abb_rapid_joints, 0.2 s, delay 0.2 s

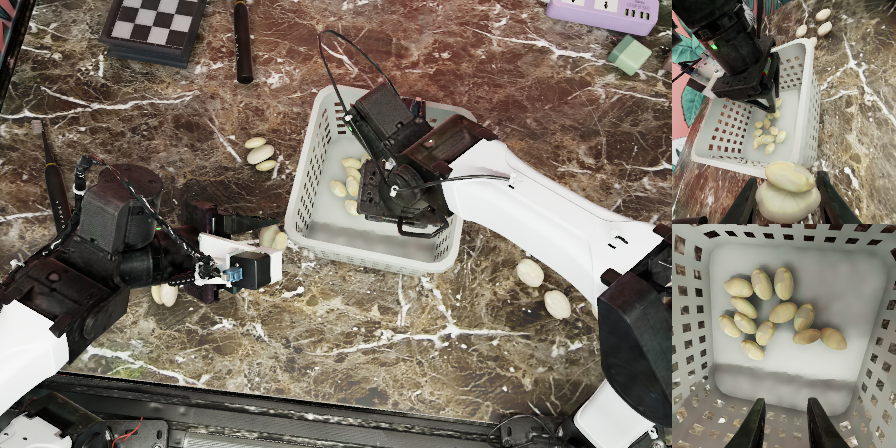R joints 39 102 73 -48 1 46, 294 -73 80, 19 12 -97, -12 -98 -15, 29. L joints -27 61 33 -11 35 61, 220 74 162, 28 -81 -51, -86 2 -51, 40. Camera -10 -7 883, 33 0 -94, -1 -100 -1
T_ROB_R: MoveAbsJ [39.2,101.8,72.7,-47.7,1.4,45.9], vmax, fine, tool0;
T_ROB_R: g_MoveTo 29.1;
T_ROB_L: MoveAbsJ [-27.1,61.5,33.5,-10.7,34.6,61.0], vmax, fine, tool0;
T_ROB_L: g_MoveTo 40.5;

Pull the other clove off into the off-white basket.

T_ROB_R: MoveAbsJ [40.7,88.8,70.5,-46.4,-4.3,41.7], vmax, fine, tool0;
T_ROB_R: g_MoveTo 29.4;
T_ROB_L: g_MoveTo 0.0;
